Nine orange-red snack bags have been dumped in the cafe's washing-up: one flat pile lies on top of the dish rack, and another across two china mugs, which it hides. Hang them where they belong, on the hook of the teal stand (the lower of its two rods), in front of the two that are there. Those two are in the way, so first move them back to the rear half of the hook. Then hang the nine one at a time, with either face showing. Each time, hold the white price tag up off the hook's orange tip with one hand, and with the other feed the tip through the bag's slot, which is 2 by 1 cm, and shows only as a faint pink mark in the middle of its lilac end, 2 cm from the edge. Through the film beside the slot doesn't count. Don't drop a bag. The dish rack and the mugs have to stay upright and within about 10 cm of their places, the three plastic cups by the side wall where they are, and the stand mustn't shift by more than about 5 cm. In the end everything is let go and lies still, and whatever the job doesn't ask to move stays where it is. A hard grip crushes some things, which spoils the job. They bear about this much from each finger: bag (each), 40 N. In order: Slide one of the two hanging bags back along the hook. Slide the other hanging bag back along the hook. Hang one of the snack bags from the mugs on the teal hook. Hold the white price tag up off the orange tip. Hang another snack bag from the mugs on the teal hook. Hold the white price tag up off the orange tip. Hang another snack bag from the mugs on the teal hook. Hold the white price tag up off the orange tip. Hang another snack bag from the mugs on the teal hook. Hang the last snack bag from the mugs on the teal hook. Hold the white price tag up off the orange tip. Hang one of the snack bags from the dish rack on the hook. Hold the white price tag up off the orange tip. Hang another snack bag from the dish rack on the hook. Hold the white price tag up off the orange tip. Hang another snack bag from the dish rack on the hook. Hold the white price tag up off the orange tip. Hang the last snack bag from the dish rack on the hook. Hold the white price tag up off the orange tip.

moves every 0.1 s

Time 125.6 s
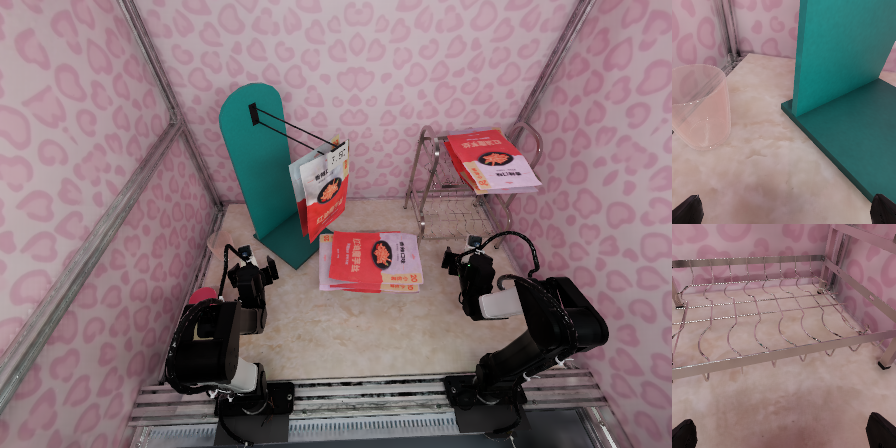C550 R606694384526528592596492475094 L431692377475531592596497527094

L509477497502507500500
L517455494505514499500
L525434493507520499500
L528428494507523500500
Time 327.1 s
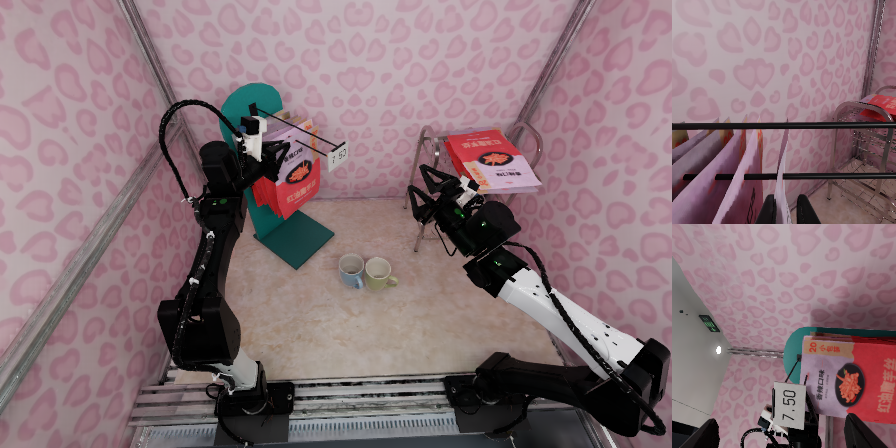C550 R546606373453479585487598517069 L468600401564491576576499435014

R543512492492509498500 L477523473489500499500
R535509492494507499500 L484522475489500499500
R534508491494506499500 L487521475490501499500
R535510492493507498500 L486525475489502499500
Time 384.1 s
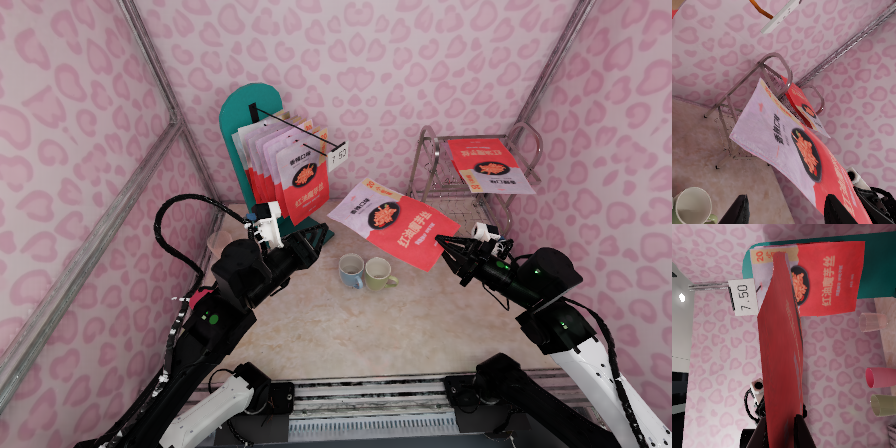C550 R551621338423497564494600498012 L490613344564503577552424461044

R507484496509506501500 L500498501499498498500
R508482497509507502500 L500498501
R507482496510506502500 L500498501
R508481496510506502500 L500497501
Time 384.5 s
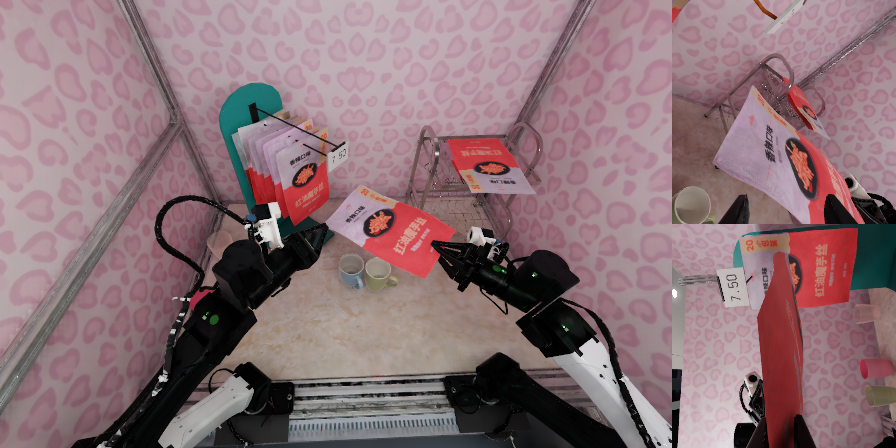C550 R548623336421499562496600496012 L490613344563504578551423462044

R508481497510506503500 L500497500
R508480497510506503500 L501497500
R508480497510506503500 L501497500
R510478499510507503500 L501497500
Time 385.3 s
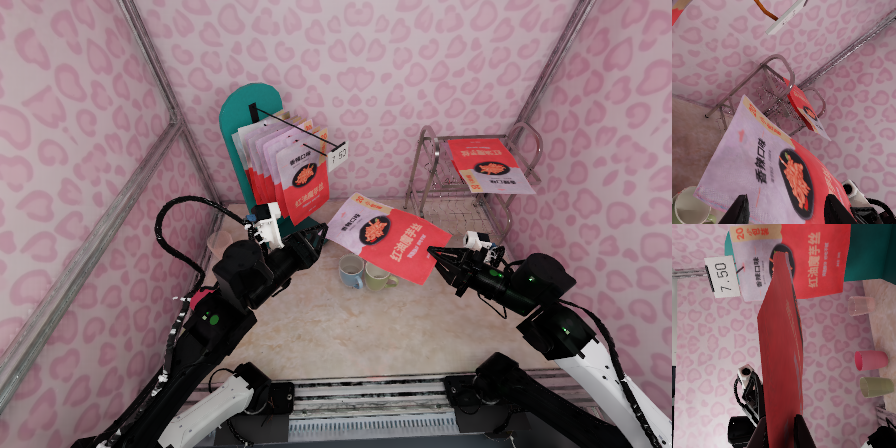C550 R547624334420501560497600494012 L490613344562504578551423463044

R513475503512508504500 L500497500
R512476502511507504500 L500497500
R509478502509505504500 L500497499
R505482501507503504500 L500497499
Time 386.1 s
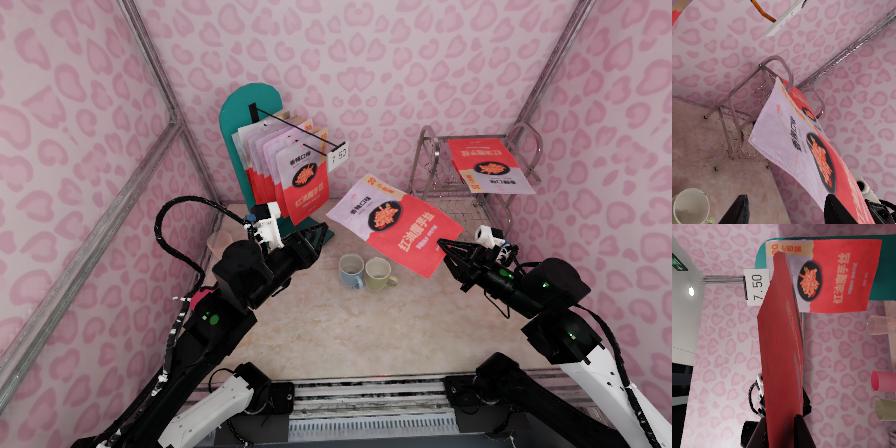C550 R550618334424491565493600506012 L490613344562503578551423462044

hold
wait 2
L504499502495500493500
L509500505490501487500
L512499507486501482500
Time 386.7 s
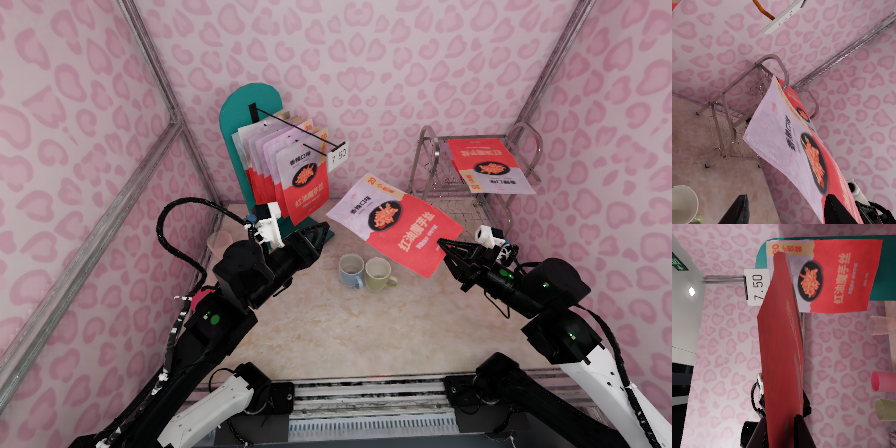C550 R550618334424491565493600506012 L491612344563502577545418465044

L513501510483500479500
L514501512482500478500
L513499512482500478500
L515498517484499479500
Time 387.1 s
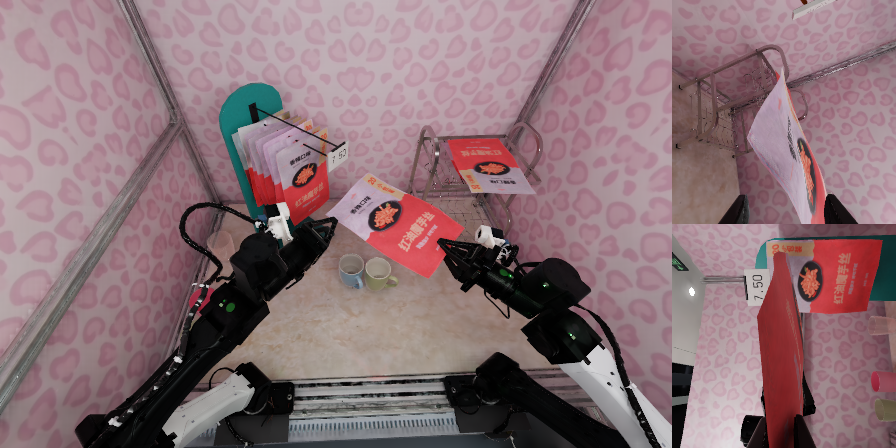C550 R550618335424491565493600506012 L496615348564504576529406481044

L518497520485499480500
L519496522488499482500
L517495521490499485500
L514494519492499487500
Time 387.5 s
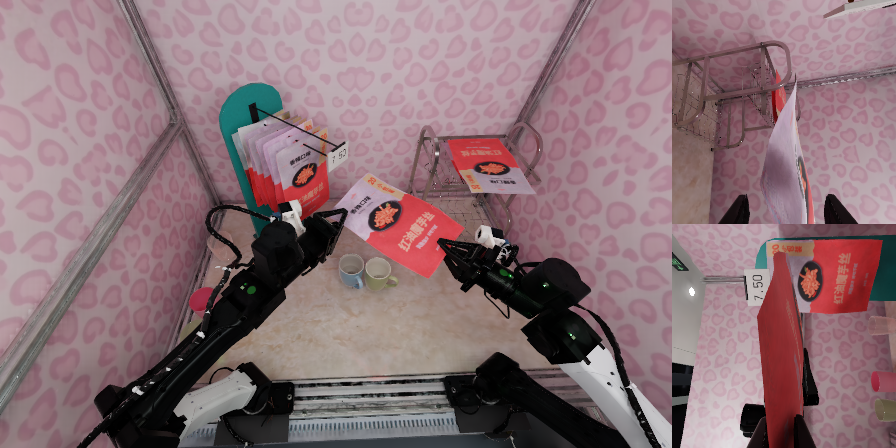C550 R550618335424491565493600506012 L502617354565506576516402494044

L508492511496499490500
L507493509497499492500
L506494508497499493500
L507496510497499494500
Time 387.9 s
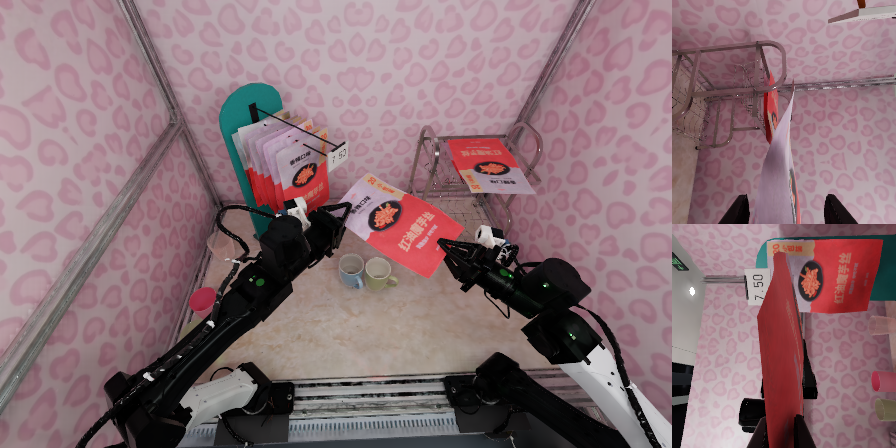C550 R550618334424491565493600506012 L505616358565504576508400499044

L507498510497499495500
L506498508497499496500
L505497508498499496500
L505497508498499496500
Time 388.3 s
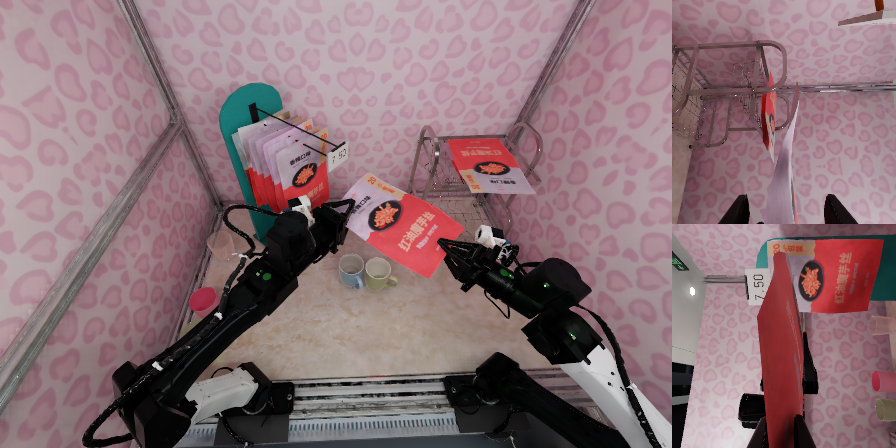C550 R550617334424491565493600506012 L507616361564504576504400501044

L504498507498499496500
L503499505498500497500
L501498503
L500497501500500499494
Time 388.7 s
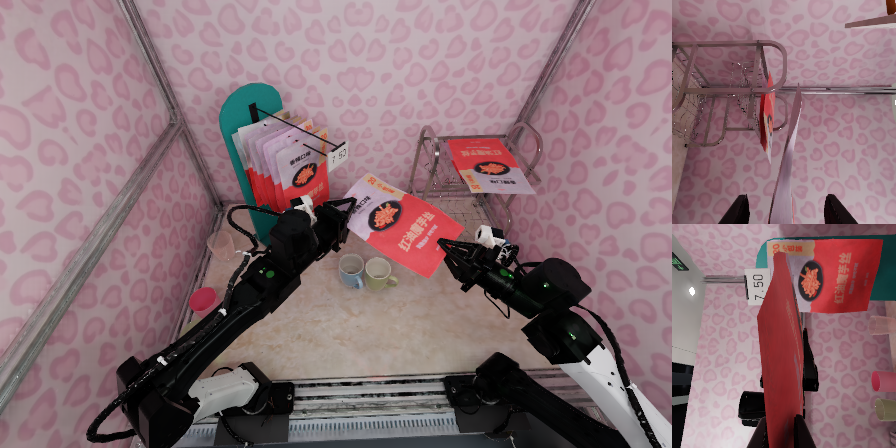C550 R550618334424491565493600506012 L508616362564504576502400503043

L499497501500499499494
L499498502500499500488
L500499501500500500488
L500500501500500500488
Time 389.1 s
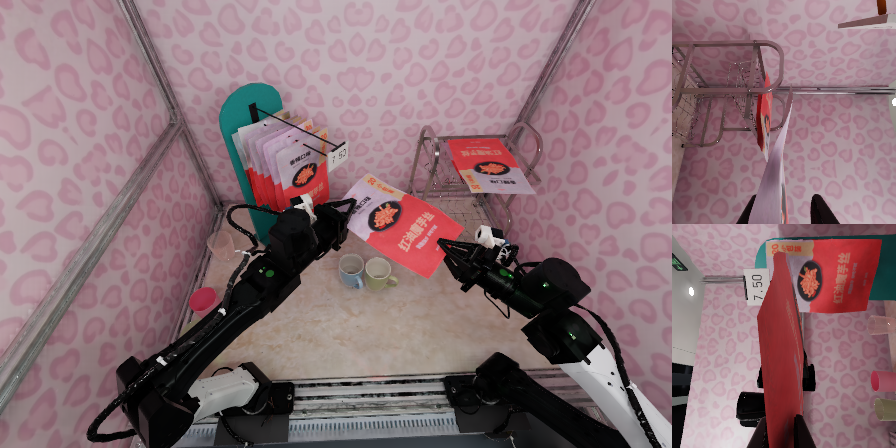C550 R550618334424491565493600506012 L508615362564503576501400503027

L500502501500500500488
L500502501500500500488
L500502501500500500489
L500501500500500500491
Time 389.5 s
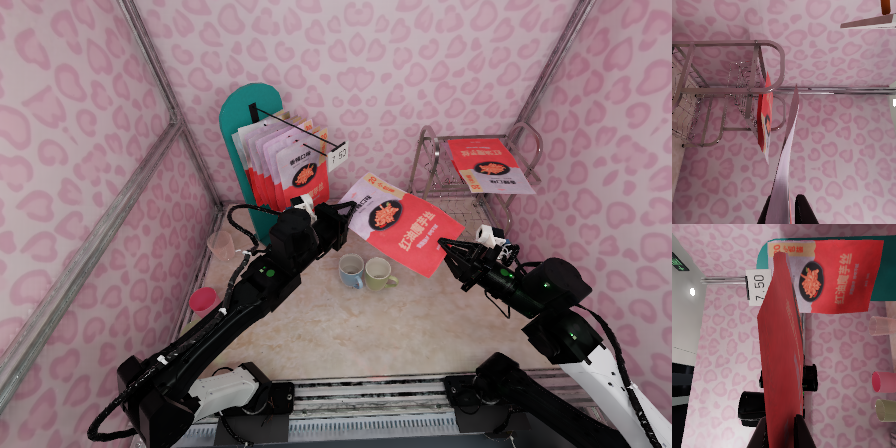C550 R550617334425491565493600506012 L508615362564503576501400503010

L500501500500500500494
R499502500
R499502500 L500504500
R499502500 L500504499
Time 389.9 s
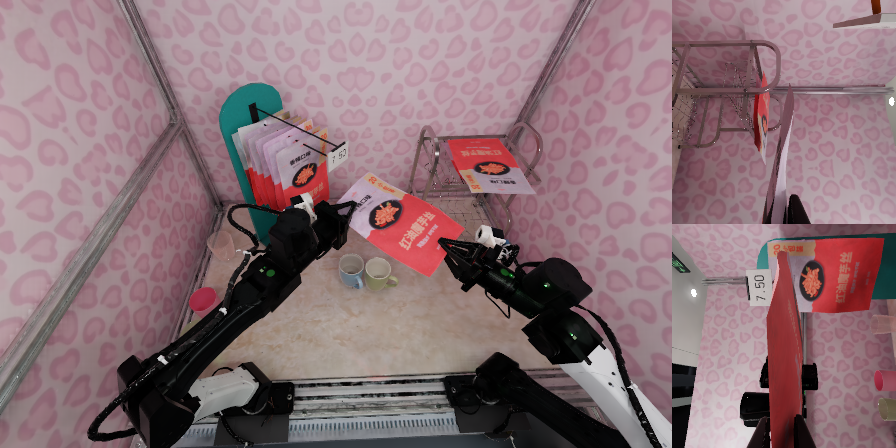C550 R550617334425490565492600505012 L508614362564501576500400502005

R500502500 L500504499
R500502500 L499504500499500501506
R500502500 L499504500
R500502500 L500504500
R500502500 L500504499
R500502500 L500504499
R500502500 L500504500
R500502500 L500504500
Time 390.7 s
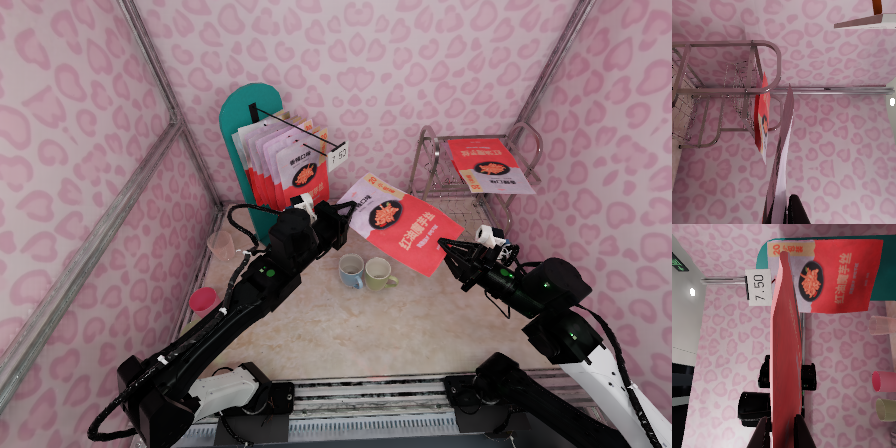C550 R550617334425491565493600506012 L508615362564502576500400502005

L500504500
L500503500
L500503500
L500502500
L500502500
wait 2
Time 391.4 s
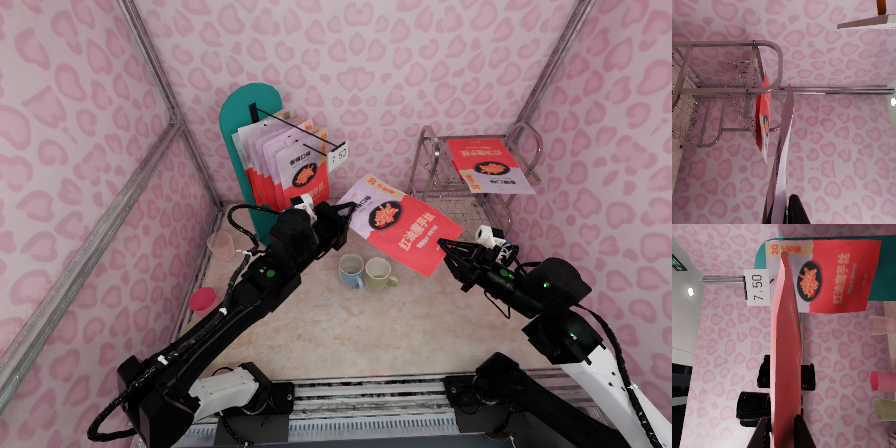C550 R550618334424491565493600506012 L508615362564502577501400502005

R500500500500499501540
R500500500500499501540
R500501501498500501532 L500498500
R499504502497499500510 L500490500503500498500
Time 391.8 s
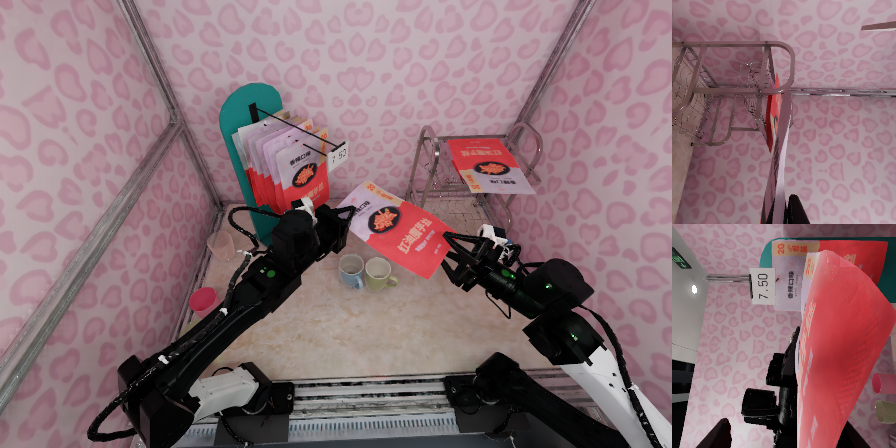C550 R550616334425489565493599508057 L508618362564507577503400506004

R499504502497500500505 L500488499503500498500
R499505502497500500500 L500488499504500498500
R499505502497499500500 L500488500504500498500
R499504502497500500500 L499488500504500498500
R507506497497499500500 L499489500503500498500
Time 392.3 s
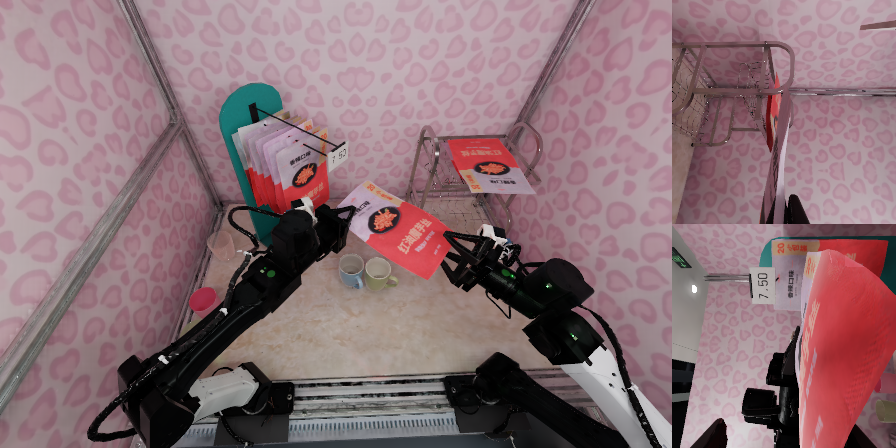C550 R550616334424489564493599508060 L508618362564506577504400505004

R516508493 L500489499503500497500
R522510490 L489487489507500503500
R521513487497499499500 L478484479511500508500
R512513487496497499500 L476485477511500510500
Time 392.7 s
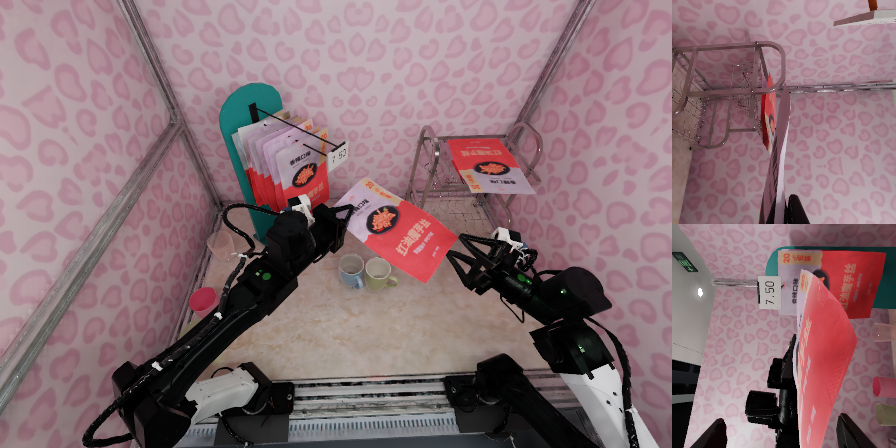C550 R558616332427487567492599511060 L505614359564503577507400498004

R510514489495496499500 L472490473512500513500
R510519491493495499500 L471497474511499515500
R508520493492495499500 L476503479508499513500
R500516497493494500500 L475501478510500515500
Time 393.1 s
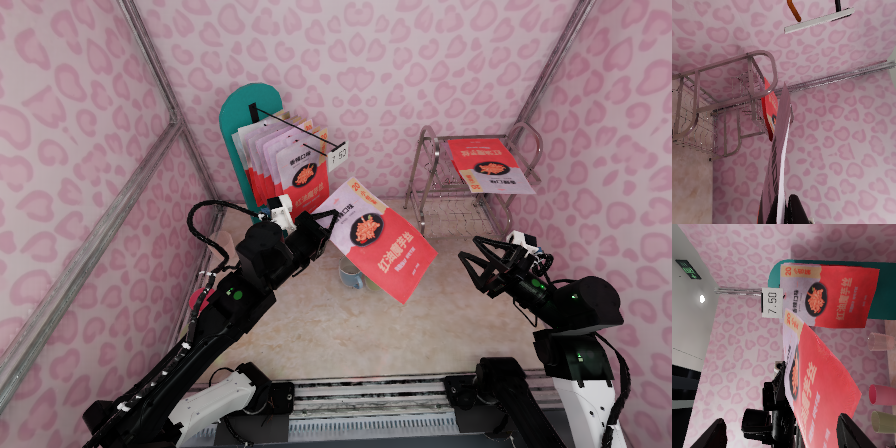C550 R564616330428487568493599512060 L497610351563501577521404484004

R492512502493492500500 L474499477512500517500
R491509511493495500500 L473500478514500519500
R492509520492497500500 L474499479515501520500
R492507524493499500500 L479500485516501521500
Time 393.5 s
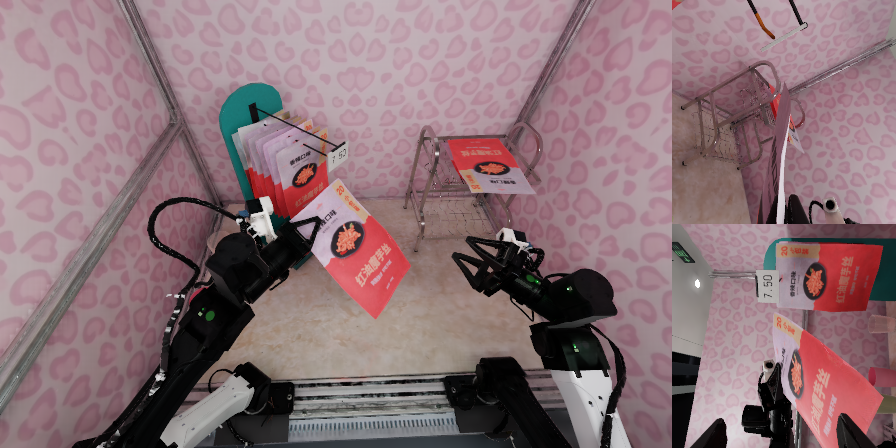C550 R560617332422489562492599509060 L487607344562500579539413470004

R495502525495502500500 L483502491516502521500
R491496526499504501500 L489502497516502521500
R486493528501505502500 L491501500517503521500
R479492532503506503500 L495500501517503520500
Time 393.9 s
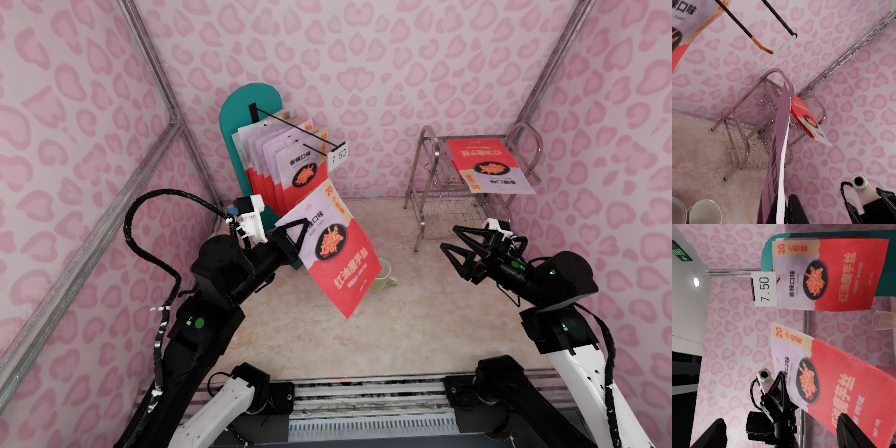C550 R555617338421488560490599507060 L482607344561501579556429457004

R477491537504508504500 L496500501516503519500
R484491533504509504500 L499499501513504515500
R484488532506510505500 L499499501512503513500
R482485530507510506500 L498499503512503512500
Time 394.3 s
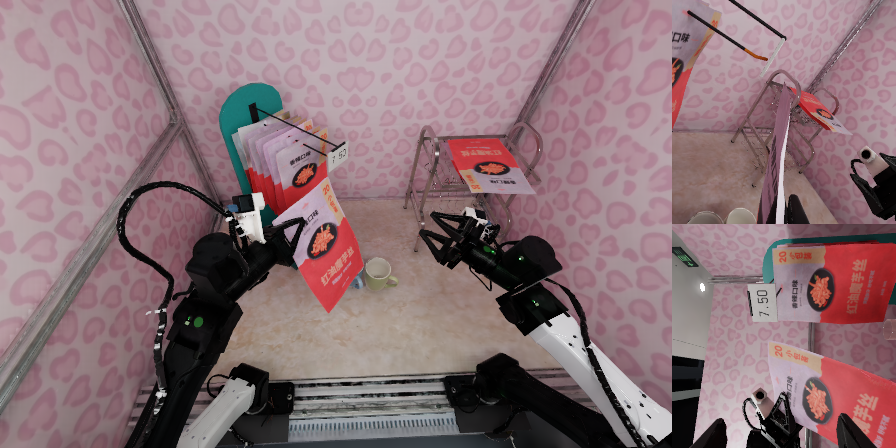C550 R546616348422484561486599508060 L481607344562501578566446448004

R475484531508509506500 L497499503512502513500
R484484523507509505500 L498499504509502509500
R485484525507509505534 L499498503510502509500
R482484525508508506534 L499498503511503510500
